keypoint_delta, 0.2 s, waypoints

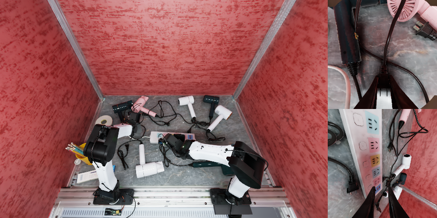R 88 782 392, 5 67 74, 4 -75 67, 27. L -216 862 508, -18 83 52, 96 3 28, 26. Camera 877, 0 78 62, 100 0 0

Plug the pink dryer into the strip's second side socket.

R500500500500497503500503497 L504500505520496511486497502
